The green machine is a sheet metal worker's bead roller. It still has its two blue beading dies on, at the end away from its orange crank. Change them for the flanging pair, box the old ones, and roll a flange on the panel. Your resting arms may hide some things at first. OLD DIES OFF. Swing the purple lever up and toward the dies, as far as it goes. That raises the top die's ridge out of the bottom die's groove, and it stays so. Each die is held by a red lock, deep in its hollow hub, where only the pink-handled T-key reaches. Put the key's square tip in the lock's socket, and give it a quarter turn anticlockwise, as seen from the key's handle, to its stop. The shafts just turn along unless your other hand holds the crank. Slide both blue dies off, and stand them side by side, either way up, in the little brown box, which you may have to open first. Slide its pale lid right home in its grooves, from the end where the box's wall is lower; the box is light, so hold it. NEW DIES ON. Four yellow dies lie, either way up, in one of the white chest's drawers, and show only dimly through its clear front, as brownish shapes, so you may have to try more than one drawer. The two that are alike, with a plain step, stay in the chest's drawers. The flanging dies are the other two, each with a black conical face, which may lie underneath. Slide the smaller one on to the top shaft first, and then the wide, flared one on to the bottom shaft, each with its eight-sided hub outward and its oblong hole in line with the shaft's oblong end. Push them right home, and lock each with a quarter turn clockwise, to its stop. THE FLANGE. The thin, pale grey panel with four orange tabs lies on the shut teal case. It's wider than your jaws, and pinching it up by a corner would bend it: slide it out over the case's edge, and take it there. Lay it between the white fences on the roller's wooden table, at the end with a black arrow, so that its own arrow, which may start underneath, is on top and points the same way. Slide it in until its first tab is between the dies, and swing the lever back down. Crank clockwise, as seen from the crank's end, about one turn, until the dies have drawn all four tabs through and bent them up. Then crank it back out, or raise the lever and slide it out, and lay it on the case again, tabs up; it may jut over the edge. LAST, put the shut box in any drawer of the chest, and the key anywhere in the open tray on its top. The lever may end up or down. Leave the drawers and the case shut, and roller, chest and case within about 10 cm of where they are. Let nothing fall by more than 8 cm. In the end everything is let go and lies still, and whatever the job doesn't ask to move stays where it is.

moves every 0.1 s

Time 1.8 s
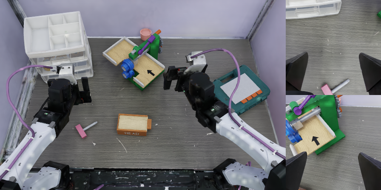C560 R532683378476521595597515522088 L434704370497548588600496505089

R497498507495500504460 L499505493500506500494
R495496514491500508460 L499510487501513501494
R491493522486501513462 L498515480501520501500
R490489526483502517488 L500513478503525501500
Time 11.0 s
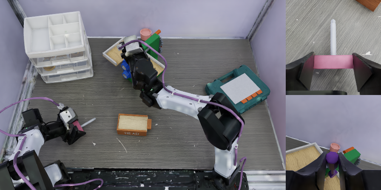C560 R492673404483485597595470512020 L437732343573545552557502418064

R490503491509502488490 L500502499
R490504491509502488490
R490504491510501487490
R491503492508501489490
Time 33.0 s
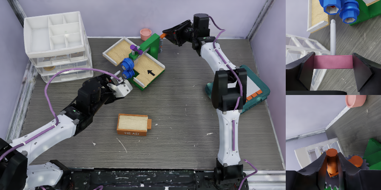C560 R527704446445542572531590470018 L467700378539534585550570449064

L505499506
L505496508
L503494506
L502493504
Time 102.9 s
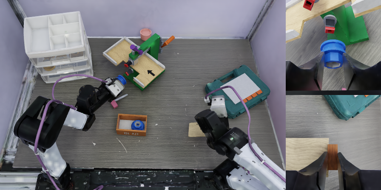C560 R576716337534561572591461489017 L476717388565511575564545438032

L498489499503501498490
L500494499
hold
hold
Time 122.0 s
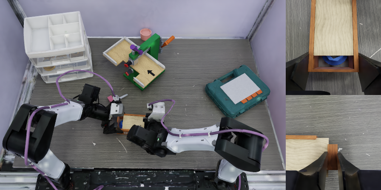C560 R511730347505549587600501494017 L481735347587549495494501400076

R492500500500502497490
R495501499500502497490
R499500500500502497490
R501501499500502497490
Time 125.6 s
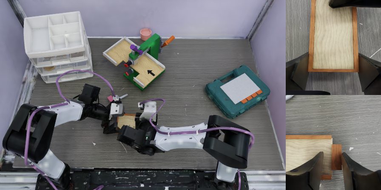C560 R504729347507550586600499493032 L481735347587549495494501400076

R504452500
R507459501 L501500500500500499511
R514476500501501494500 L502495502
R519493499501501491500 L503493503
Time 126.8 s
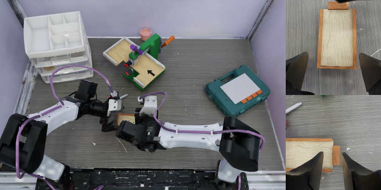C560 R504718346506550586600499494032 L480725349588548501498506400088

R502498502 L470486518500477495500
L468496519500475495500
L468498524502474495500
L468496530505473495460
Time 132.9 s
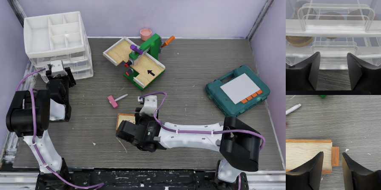C560 R505718347507549587600498493032 L411720405481506598598499519047

L500506511
L500507511
L501509510497501501500
L501508507497501501500
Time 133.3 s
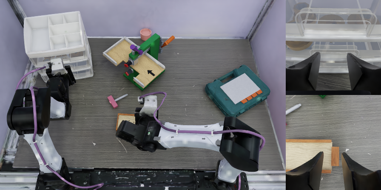C560 R505718347507549587600498493032 L410720408481507598598499519047

L501506506
L501504504
L501504504
L501504504
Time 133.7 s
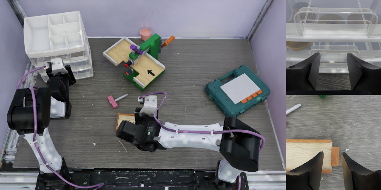C560 R505718347507549587600498493032 L410721408481507598598499519047

L501504504
L501503503499501501518
L501502502499501501518
L501501501500500501513
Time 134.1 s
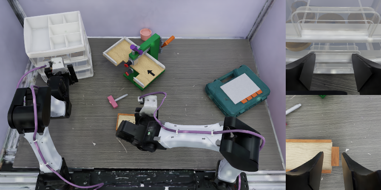C560 R505718347507549587600498493032 L410721409481508598598499519064

hold
hold
hold
L501500499500500500525
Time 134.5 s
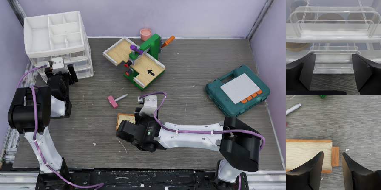C560 R505718347507549587600498493032 L411722409482508598598500518065

L501500499500500500525
L500500499500500500521
L500500499500500500521
L499500499500500500521
L499500499500499500521
L499500499500499500521
L499500499500500500521
L500500499500500500521
L503500486500500500521
L505501473500500500521
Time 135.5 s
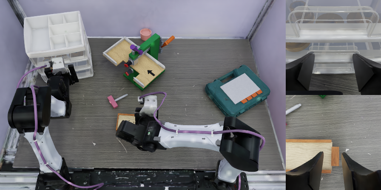C560 R505718347507549587600498493032 L411722408482508598598500518067

L507501461500500500521
L507501455499499500521
L506501455499499500521
L506501456499499500521
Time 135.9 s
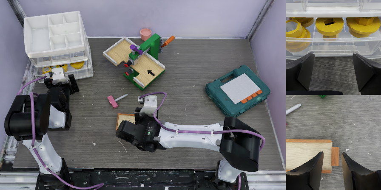C560 R505718347507549587600498493032 L413722395483507598598500517067

L503501469499499500521
L503501472499499500521
L503501474499498500521
L503501471499498500521
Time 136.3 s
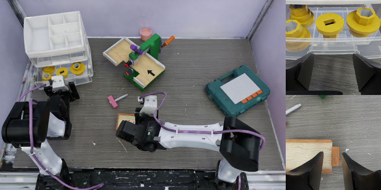C560 R505718347507549587600498493032 L415722387483508598599500517067

L502501478499498500521
L502500482500499499521
L501500484500499499521
L501501483500499499521
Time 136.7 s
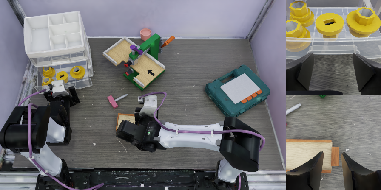C560 R505718347507549587600498493032 L416722382483508598599500517067

L501501484500499499521
L501500486500498499521
L501500486499498499521
L501500486499498499521
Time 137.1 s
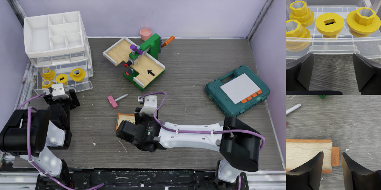C560 R505718347507549587600498493032 L416722379483508598598500517067

L501500488500499499521
L500500491500499499521
L500500494500499499521
L500500495500499499521
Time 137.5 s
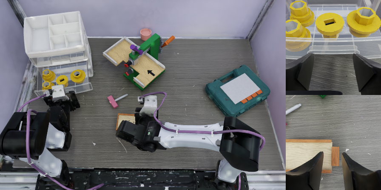C560 R505718347507549587600498493032 L416722378483508598598500518067

L500500495500499499521
L500500495500499499521
L500500495500499499521
L500500496500499499521
L499500498500499500521
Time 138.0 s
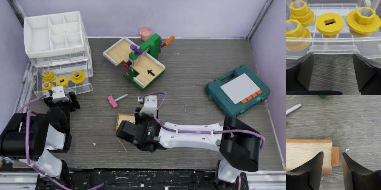C560 R505718347507549587600498493032 L417722376482508598598500518067

L499500500500499500521
L499500500500499499521
L499500500500499500521
L499500500500499500496
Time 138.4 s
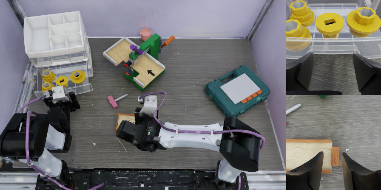C560 R505718347507549587600498493032 L417722376482508598598500518067

hold
hold
hold
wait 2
L503499488493501499500
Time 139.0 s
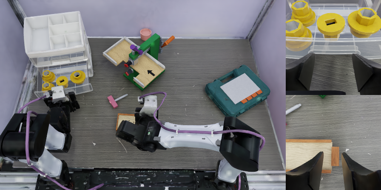C560 R505718347507549587600498493032 L416721376481508598598500519064

L505497477487501498500
L509492472480503499500
L512499472471506500500
L512517478460508503500
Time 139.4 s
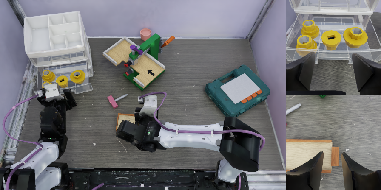C560 R505718347507549587600498493032 L417705371481506598598499519064

L510524481453510505500
L508523490452513507500
L506516499454516507500
L502514509458519505500
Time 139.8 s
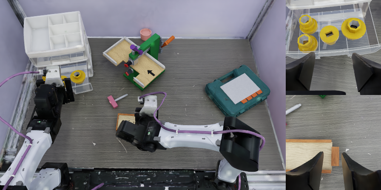C560 R505718347507549587600498493032 L418700374487536592599508511064

L498516515459519503500
L497516516462521500500
L498511516465522497500
L502505506476518496500
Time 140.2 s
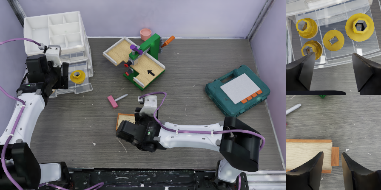C560 R505718347507549587600498493032 L414701384496563577599512495064

L502509504479518494500
L502515500480517493500
L500513506481516492500
L502516505486512493500
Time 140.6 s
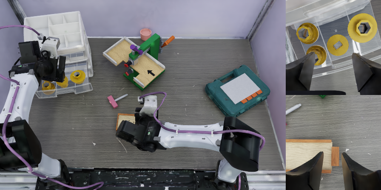C560 R505718347507549587600498493032 L411702389506574567598507484064

L507518498490510494500
L510518494493508495500
L508515497495506495500
L507518498495505495500
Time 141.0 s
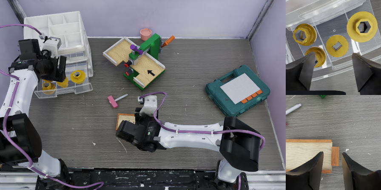C560 R505718347507549587600498493032 L412704389509576564598505480064

L507520499495505495500
L507520500495505496500
L507519500496505496500
L507516499496504496500
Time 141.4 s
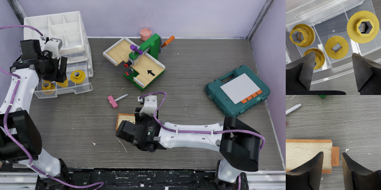C560 R505718347507549587600498493032 L412707390510577562598504480064

L507514498497504496500
L507512498497504496500
L507511498497504496500
L507511498497504496500
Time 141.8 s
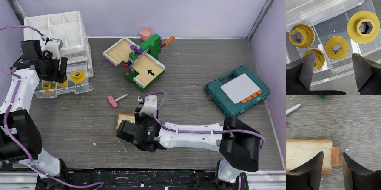C560 R505718347507549587600498493032 L412707390510577562598504480064

L507511498497504496500
L506510498497504497500
L504507498498503498500
L502503498
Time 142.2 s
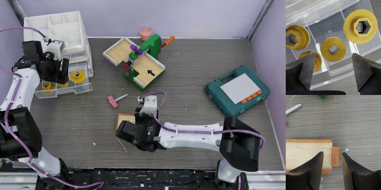C560 R505718347507549587600498493032 L413710390514578560597501476064

L501501498
hold
hold
L498499499
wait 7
L500505501
L500511503
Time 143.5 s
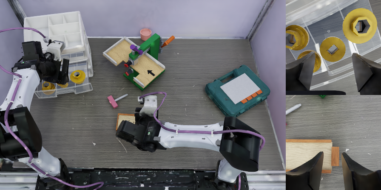C560 R505718347507549587600498493032 L414711389515579560597500476064

L500515504
L500516508
L499515511
L500514511
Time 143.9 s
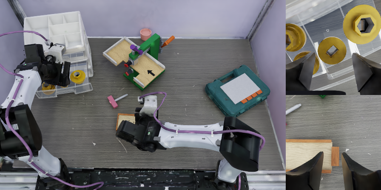C560 R505718347507549587600498493032 L414715389515580559597499476064

L500510510
L500505508
L500502508
L500502507
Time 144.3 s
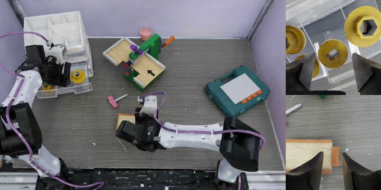C560 R505718347507549587600498493032 L413716390515579559597500476064

L501502506
L501502506
L501502505501500500474
L501502503500500500474
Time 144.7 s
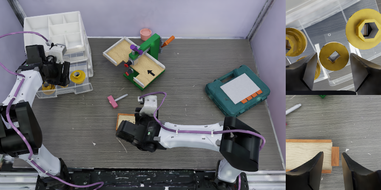C560 R505718347507549587600498493032 L413717391515579560597500476053

L501501502500500500482
L501501501500500500490
L500501500500500500490
L499501500499499500489
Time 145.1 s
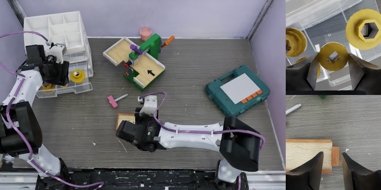C560 R505718347507549587600498493032 L413717392515578561597500476050

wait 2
L500493499
L500485499
L500473499
L500460499
L501451499
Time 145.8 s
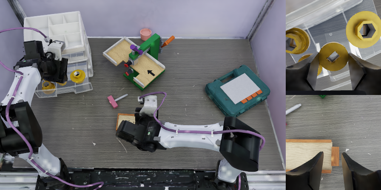C560 R505718347507549587600498493032 L413711392514579560597501477050

L501448497
L502462494
L503476492
L503489491
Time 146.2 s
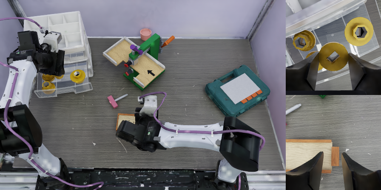C560 R505718347507549587600498493032 L412703393514579560597501477050

L503491492
L502489495
L502489497
L502488498
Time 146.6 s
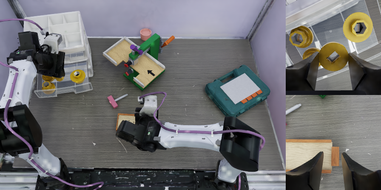C560 R505718347507549587600498493032 L413703391514581558597499477050

L501488500503501500490
L501488501503501500490
L501490501503501500490
L501494501
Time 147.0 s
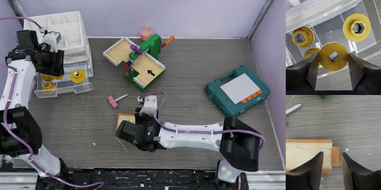C560 R505718347507549587600498493032 L413700391514579559597500477050

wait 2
L501502500
L501502500
L501502500
L501502500
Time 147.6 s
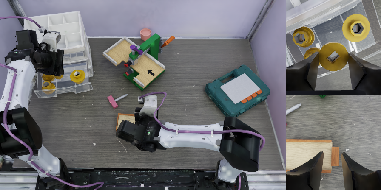C560 R505718347507549587600498493032 L413700391514579560597500477050

L501502500
L500502500
L500502500
L500502500
R502493494501495504521 L511500493498503497490
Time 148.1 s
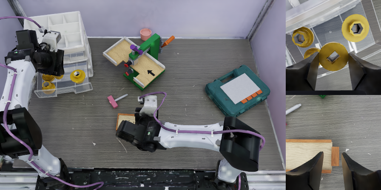C560 R505718347506549587600498494035 L413700391515579560597500476050

R504485488502490509521 L522497486495506493490
R507476481502484514515 L533495479493509490490
R505466478503481518500 L540492473492511488490
R498462476503478520500 L542487472492511488490
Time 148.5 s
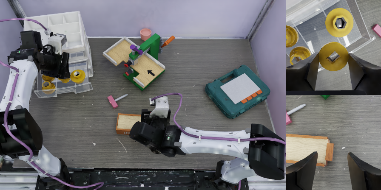C560 R510711343492547588599510504052 L421700387526581553594490469050

R495466474503476519500 L542483472492511487490
R496471473503475518500 L542483472492510487490
R496472472503474517500 L542485470491510486490
R495470471503474517500 L542487468490510486490
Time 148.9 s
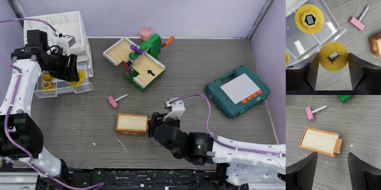C560 R513701336466540585593527524052 L433697380540580544589478459050

R494469471503473517500 L542486468489510485490
R495471470503473517500 L542485469490510485490
R496474470503473516500 L542485469489510485490
R496474469503473516500 L542485468489510485490
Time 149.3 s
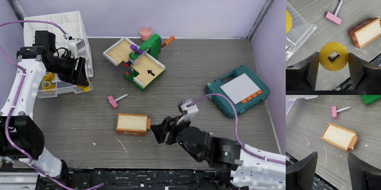C560 R514691329442529576579542544052 L445694373554578533580464452050

R497473471503474516500 L543484468489510485490
R492474475503474515500 L542484468489510485490
R488475478503475514500 L542484468489510485490
R476482492503480510500 L542483468489510485490
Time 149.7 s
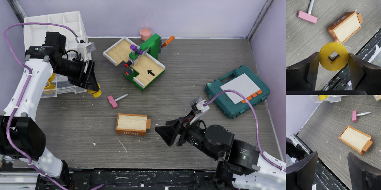C560 R516683324426517565563552558052 L457692366566573520570452447050

R467489502502484507500 L541482468489510485490
R470491503502488505500 L541482468488509485490
R478490499503491505500 L540482468488509485490
R488482494505493507500 L540483467487509485490
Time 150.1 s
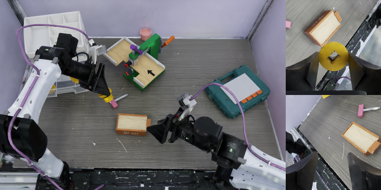C560 R509687326422522559560552560052 L469688359575565507557440444050

R493476494506494509500 L540483467487510485490
R494479495505495508500 L540484467486510485490
R494482496504496507500 L539485467486510485490
R495486496504497506500 L539487468486510485490
